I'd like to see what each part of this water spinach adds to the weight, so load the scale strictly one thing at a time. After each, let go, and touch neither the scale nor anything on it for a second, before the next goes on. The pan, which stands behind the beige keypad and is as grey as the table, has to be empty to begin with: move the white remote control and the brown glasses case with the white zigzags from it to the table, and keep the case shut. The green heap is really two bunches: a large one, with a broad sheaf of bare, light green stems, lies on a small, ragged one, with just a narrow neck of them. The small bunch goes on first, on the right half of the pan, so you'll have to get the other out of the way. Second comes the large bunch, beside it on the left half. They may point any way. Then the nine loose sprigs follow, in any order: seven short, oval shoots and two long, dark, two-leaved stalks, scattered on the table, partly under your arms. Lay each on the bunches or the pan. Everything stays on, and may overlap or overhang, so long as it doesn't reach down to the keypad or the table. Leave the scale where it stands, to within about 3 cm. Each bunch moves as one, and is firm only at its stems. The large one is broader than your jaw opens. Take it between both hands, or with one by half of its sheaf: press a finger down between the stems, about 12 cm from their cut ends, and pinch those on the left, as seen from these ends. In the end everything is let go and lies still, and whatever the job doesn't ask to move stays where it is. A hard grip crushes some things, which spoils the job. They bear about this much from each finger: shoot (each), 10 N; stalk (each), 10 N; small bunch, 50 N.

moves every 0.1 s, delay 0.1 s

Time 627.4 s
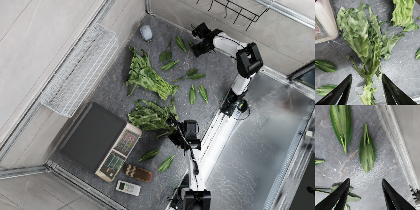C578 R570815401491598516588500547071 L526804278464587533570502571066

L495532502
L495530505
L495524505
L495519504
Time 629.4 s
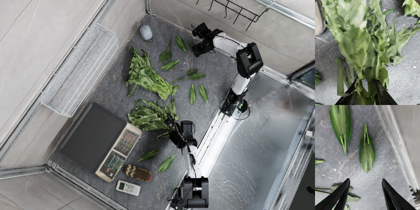C578 R570815402492598516588500547071 L524818280465587534571501571028

L500500499500499500493
L500500499500499500493
L499500499500499500493
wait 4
L501492501
L503484504
L505471507501500501490
L508459510501501502490
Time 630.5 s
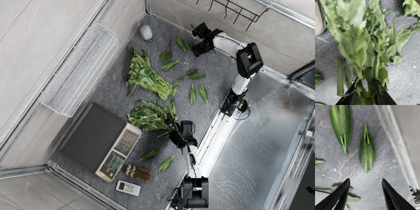C578 R570815402492598516588500547071 L524817280465588533571502571027

L509443510503503503504
L511429511506505504500
L510419504508506504490
L510416497508508505490
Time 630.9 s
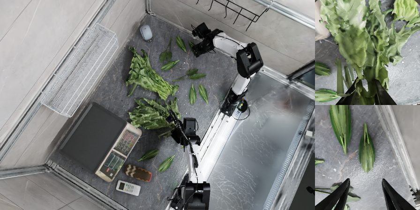C578 R570815402492598516588500547071 L527806281466589532572503569027

L509422489506509506504
L510430484504510506500
L509441483503510506490
L508449484503509506490
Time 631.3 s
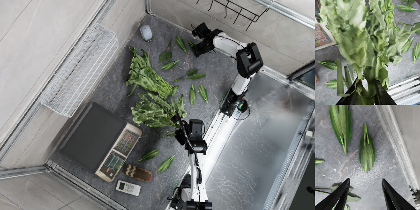C578 R570815402492598516588500547071 L531786278468587538577500564027

L504461491504507505504
L501470497505504505500
L498476502506503504500
L498477505507502504490
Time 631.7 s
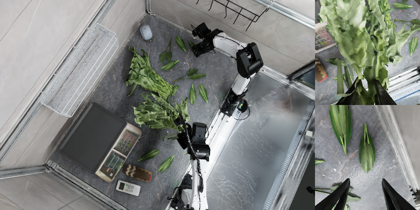C578 R570815402492598516588500547071 L533781273469588537580503559027

L499476507508502504490
L499476507508502504504
L499478507508501503500
L498484506506500502500
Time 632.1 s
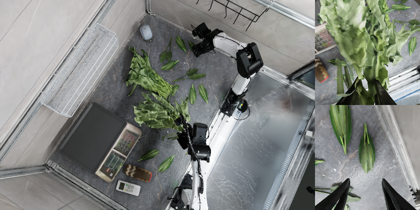C578 R570815402492598516588500547071 L533778274469586540581503558027

L498492504503500502490
L500498503
L501501503501500500504
L501501503
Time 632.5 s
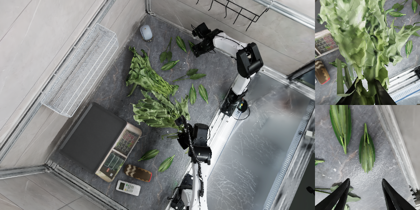C578 R570815402492598516588500547071 L533775274467584543581503558027

L500501503
L500501502500500499490
hold
L500502501500500499504
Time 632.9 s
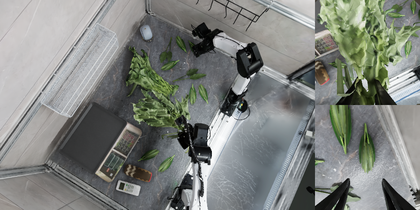C578 R570815402492598516588500547071 L533775275467584544582502558027

L501502501
L501502501
L501502500499500499490
L501502499
